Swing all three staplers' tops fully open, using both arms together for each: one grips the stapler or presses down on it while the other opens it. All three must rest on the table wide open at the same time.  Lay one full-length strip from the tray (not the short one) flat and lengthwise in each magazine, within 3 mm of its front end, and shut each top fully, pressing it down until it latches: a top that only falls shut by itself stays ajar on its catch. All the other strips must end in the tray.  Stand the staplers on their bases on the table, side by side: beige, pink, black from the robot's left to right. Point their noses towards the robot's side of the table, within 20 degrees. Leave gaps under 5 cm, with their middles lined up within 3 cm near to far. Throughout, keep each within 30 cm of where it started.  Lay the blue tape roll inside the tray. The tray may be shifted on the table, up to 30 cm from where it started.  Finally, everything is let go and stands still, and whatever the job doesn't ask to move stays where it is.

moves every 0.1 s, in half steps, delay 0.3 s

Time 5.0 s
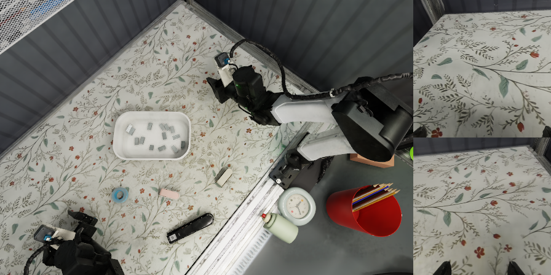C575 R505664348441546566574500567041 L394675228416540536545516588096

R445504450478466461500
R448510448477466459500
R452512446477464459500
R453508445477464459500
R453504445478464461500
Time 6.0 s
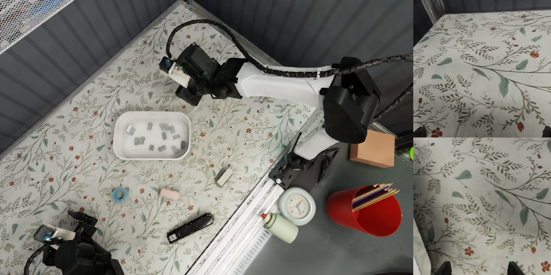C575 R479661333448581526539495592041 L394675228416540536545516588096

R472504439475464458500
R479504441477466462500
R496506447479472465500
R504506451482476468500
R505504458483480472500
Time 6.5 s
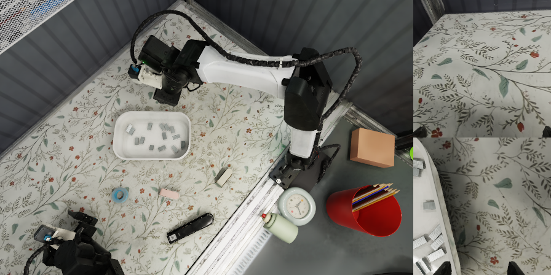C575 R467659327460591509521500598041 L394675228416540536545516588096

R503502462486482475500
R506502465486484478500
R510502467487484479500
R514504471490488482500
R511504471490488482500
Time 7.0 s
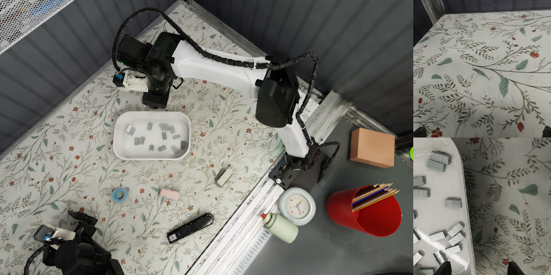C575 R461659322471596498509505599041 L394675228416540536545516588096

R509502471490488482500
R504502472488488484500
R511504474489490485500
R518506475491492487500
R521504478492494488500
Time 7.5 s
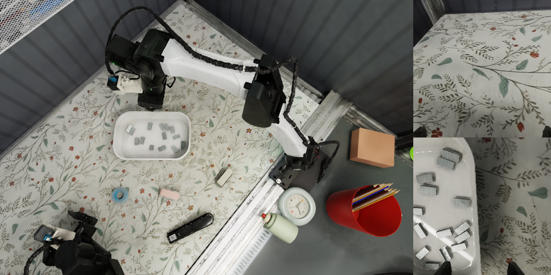C575 R459658320476597494504507600041 L394675228416540536545516588096

R515502481493494490500
R514502482493494493500
R511502482493494493500
R512504484495496494500
R509504489496498496500
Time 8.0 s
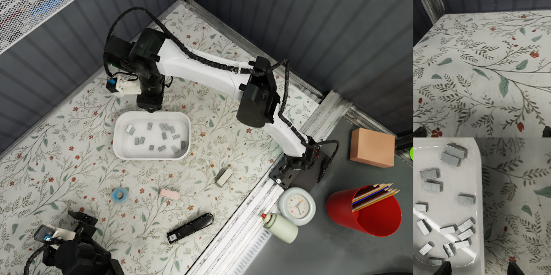C575 R460659319479597492503509600041 L394675228416540536545516588096

R504502496
R504502499
hold
hold
hold
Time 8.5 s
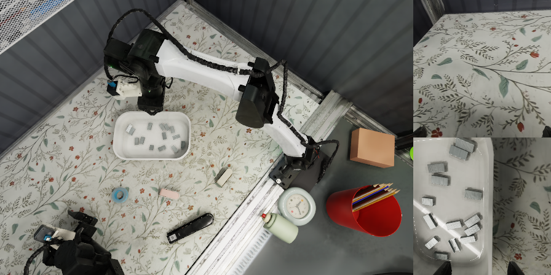C575 R461659317482598489501512599041 L394675228416540536545516588096

R494530505
R490552507500498500500
R490554507
R484550509
R480544510503500506500
R481542509
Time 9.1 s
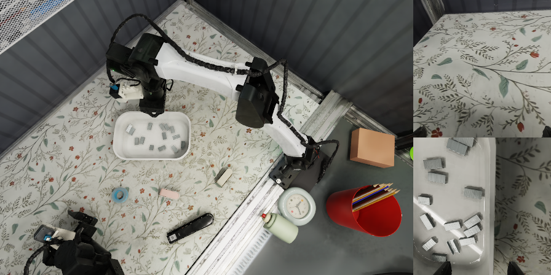C575 R462665316485598488501513599041 L394675228416540536545516588096

R484534509
R485530508
R487526506
R490528504
R491528502
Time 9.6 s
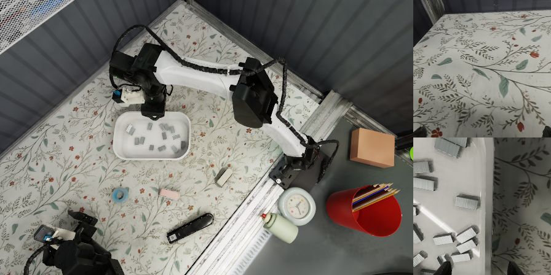C575 R460671317483598488500512599041 L394675228416540536545516588096

R493526501
R491522502
R492522500
R494520500
R494516500
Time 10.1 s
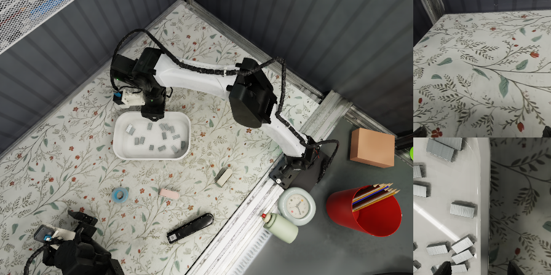C575 R459674317483598488500512599041 L394675228416540536545516588096

R496512498
R494510500
R494508500501500501460
R496508498501500501460
R497508500500500500481
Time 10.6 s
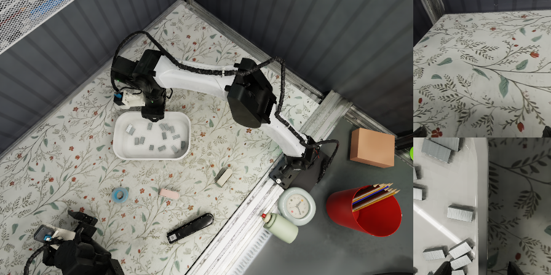C575 R459676317483598488500512599041 L394675228416540536545516588096

R499508499
R500508500
R500508500
R500506500
R500506500
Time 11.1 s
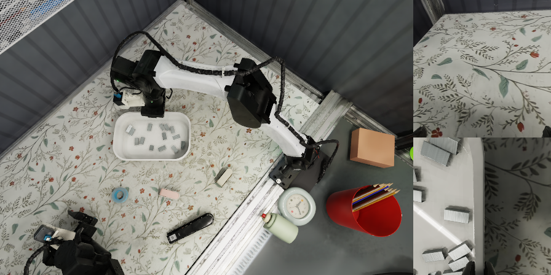C575 R459676317482598488500512599005 L394675228416540536545516588096

R500506500
R500506500
R500506500
R500506500
R500506500
R500506500
R500502500
R500496500
R504494504
R508494509
R522494521501504499496
R535494533501506499496
R553494547501508499496
R568494563503510497496
R581494581504514496496
R589494590505514493496
R574492573507510493496
R577492573509510492496
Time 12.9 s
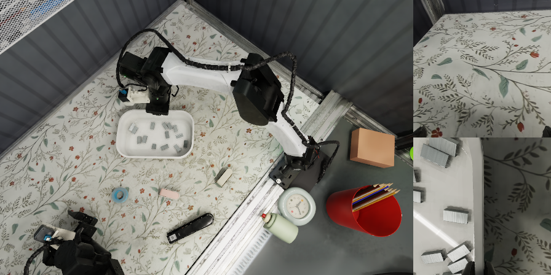C575 R462676320478597486502515599005 L394675228416540536545516588096

R581492572510510491496
R580492571509510489496
R588492577509512489496
R592492578509512489496
R590492573509512489496
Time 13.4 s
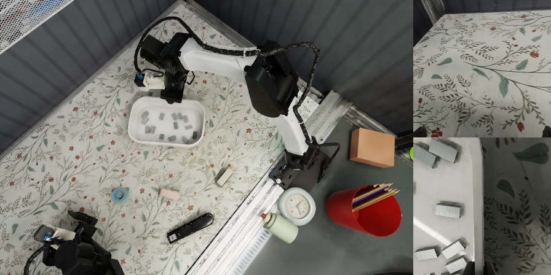C575 R472676331476596486509516598005 L394675228416540536545516588096

R592492576511512488496
R594492574509512486496
R587492567509510486496
R593492570508510488496
R598492570508512488496
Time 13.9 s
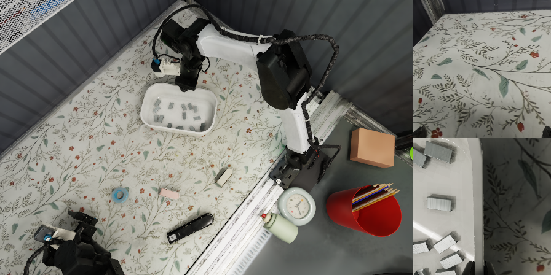C575 R483676342475596488516516597005 L394675228416540536545516588096

R586492557508510488496
R584492554506510486496
R577492549508508485496
R574492546506506486496
R573492542506508486496
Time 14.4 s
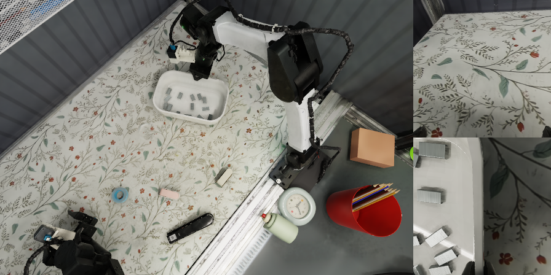C575 R495676354473596491523516596005 L394675228416540536545516588096

R566492537505506488496
R558492529504506486496
R555492526504506486496
R549492518502506487496
R549492518502506487496
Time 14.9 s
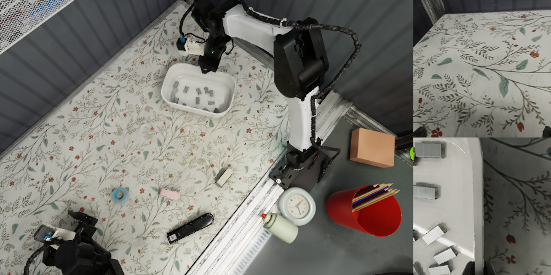C575 R501676360474596493526514596005 L394675228416540536545516588096

R550492520502506487496
R546492518502506487496
R543494515502506487496
R539498511501506489496
R538500509501506489496
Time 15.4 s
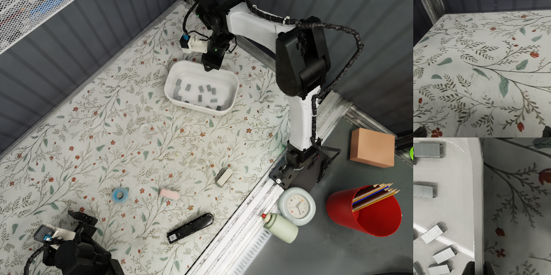C575 R503676362474596494527513595005 L394675228416540536545516588096

R538502509501506489496
R538502509501506489496
R538502509501506489496
R538502509499504487496
R538502509499504487496
R538502509501506489496
R535502509501504489496
R532502506501504489496
R530502503501504489496
R527502503501504489496
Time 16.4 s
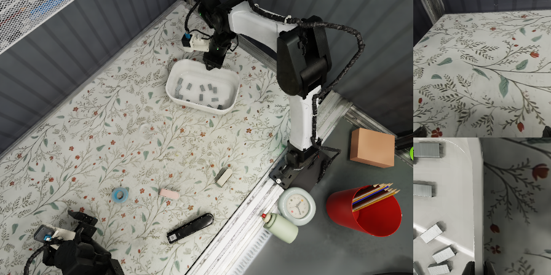C575 R504676363474596494527513595005 L394675228416540536545516588096

R527502503501504489496
R525502501501504489526
R525502501501504489526
R521500500499502490520
R496492498
R482488498498498507500
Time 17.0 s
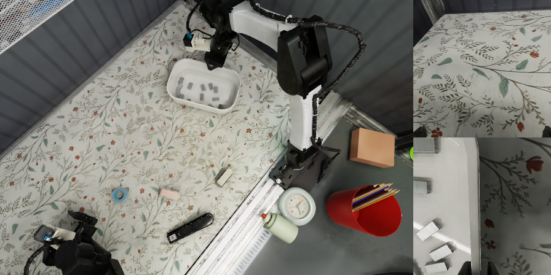C575 R509677364480598495530510595028 L394675228416540536545516588096

R477488499500498508500
R477488502501498510500
R480490502501498510500
R489474502501498507500
R496458504
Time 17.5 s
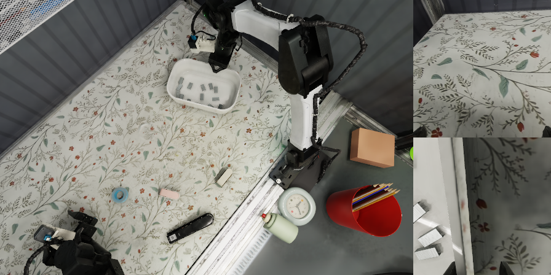C575 R511678364483598495531510595029 L394675228416540536545516588096

R504440504
R513428499
R516434494
R517440492
R509456462500500500517
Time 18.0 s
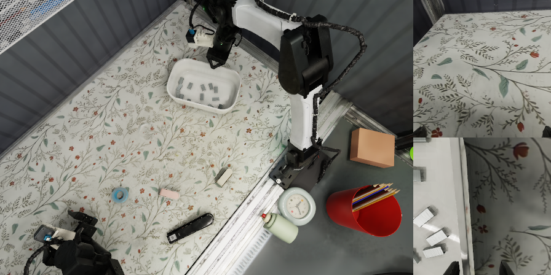C575 R509671366480598496530511595029 L394675228416540536545516588096

R499466436501500501517
R490474412503500500510
R485476430
R479482438508500503500
R481488440508504503500
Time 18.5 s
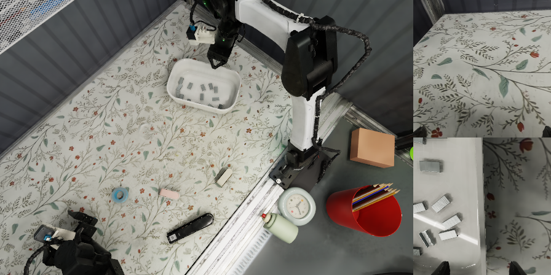C575 R510666358481598493530513595044 L394675228416540536545516588096

R483490424507504502500
R486486443510504502500
R483484445510504502500
R485488444510506502500
R485492430510506499500
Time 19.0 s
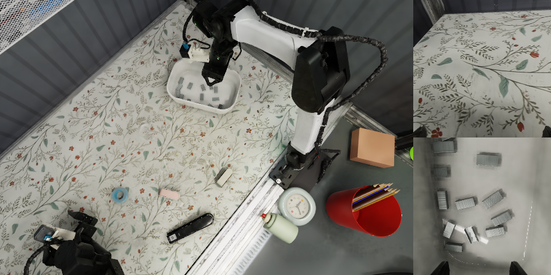C575 R506665344482598491527513595045 L394675228416540536545516588096

R490490444508506500500
R487488447510506502500
R486490445511508503500
R485494430511508501500
R487492444510506502500
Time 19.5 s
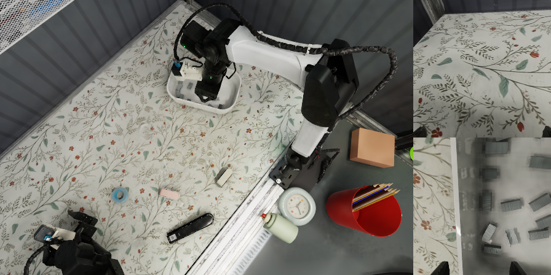C575 R501664329482598493526512596045 L394675228416540536545516588096

R486490448510506502500
R487492447510508502500
R486494434510508502500
R489492446508506503500
R487492450510508505500
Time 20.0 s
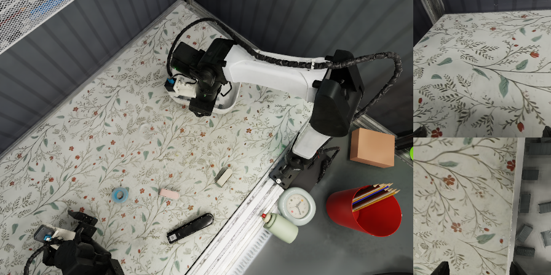C575 R497664316483598495527510596045 L394675228416540536545516588096

R484492447510510505500
R482494433511508503500
R487492447508506503500
R488492451510508505500
R484490450510510505500
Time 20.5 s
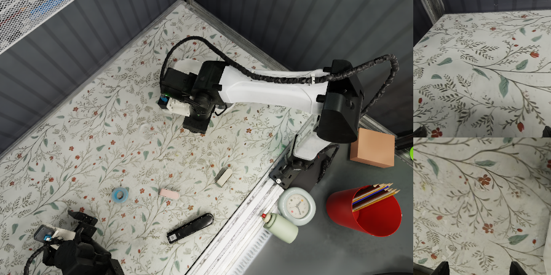C575 R493664301484599495526509596045 L394675228416540536545516588096

R481490437510510505500
R481490449508506506500
R477488453508508506500
R471490450508510506500
R468492437510508505500
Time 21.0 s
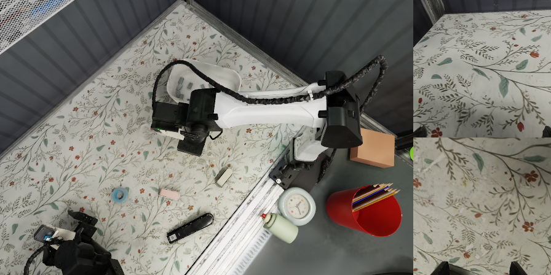C575 R491664287485599496525507597045 L394675228416540536545516588096

R479498449508506503500
R480500454507508502500
R477498451510510502500
R471494438510508502500
R479496449508506503500
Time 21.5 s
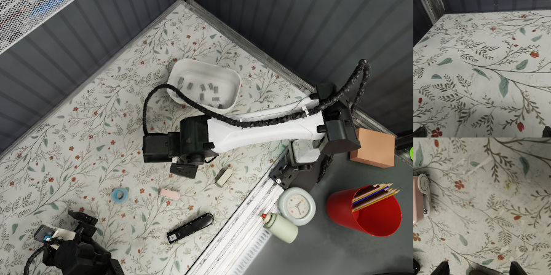C575 R487663273484599497524507597045 L394675228416540536545516588096

R484498458507508502500
R485498468510510502500
R479496468510508502500
R485498465508506503500
R489498475508506503500
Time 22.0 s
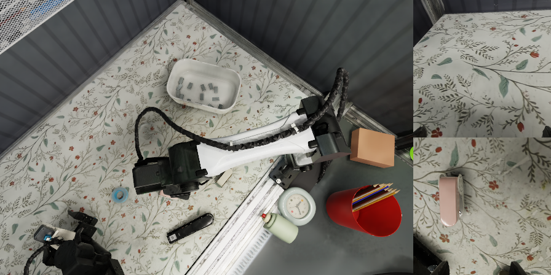C575 R483662261484599498525506597045 L394675228416540536545516588096

R491498490508506503500
R489498494508506503500
R489500494508504503500
R490500492508504503500
R489498491508502503500
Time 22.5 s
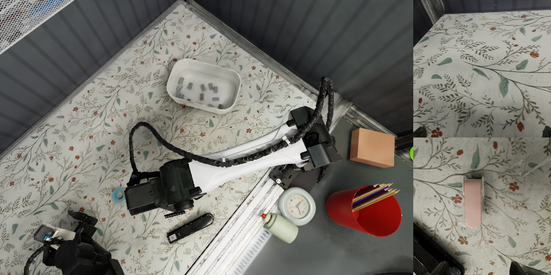C575 R481662254484599499527505596045 L394675228416540536545516588096

R489498491508502503500
R490498495508502503500
R493500501508504503500
R495500507508504503500
R495498510508504503500
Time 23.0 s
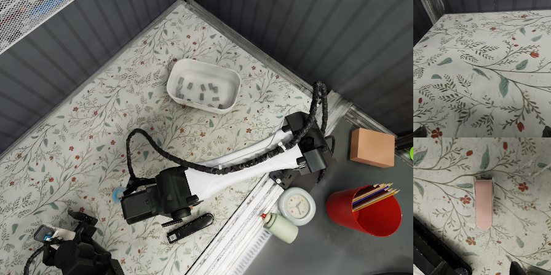C575 R480662250484599500527505596045 L394675228416540536545516588096

R494498508508502503500
R494498508508502503500
R493500507507502505500
R497500506
R497500503
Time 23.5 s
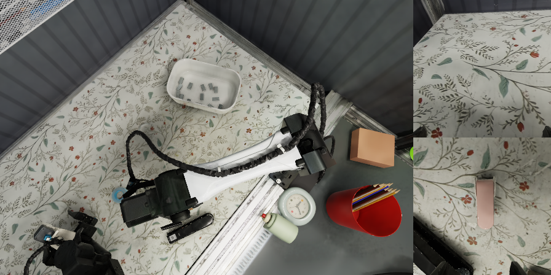C575 R480662250484599501528503596045 L394675228416540536545516588096

hold
hold
hold
R489530502500498500500
R478558506500496500500
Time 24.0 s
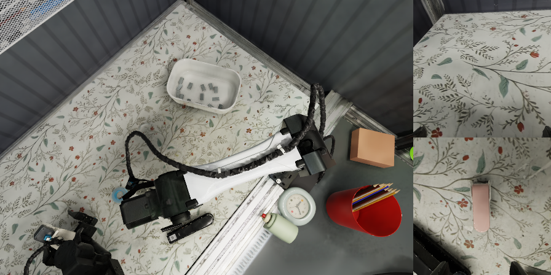C575 R479662251483599504528501596045 L394675228416540536545516588096

R480568507
R480582510500494497500
R477580510499494499500
R478558512
R484552509
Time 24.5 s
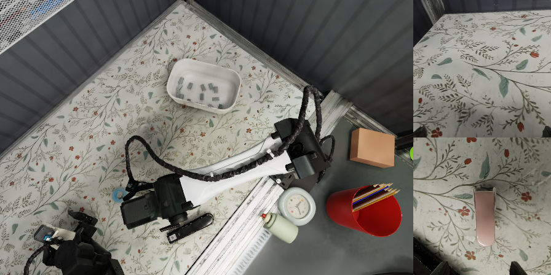C575 R477670250484599504527500596045 L394675228416540536545516588096

R490550507
R494544505
R498542507
R498528507
R501518507
